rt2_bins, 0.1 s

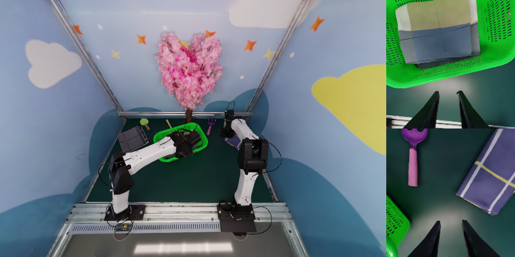R 461 -307 110, 27 -3 -96, -17 -98 -1, 37. L 292 -11 152, 32 2 -95, 18 -98 4, 37. Camera -56 -57 805, 65 -1 -76, -1 -100 1

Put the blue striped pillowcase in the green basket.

0 127 107 120 128 128 115 114 120 115 122 127 128 125 114
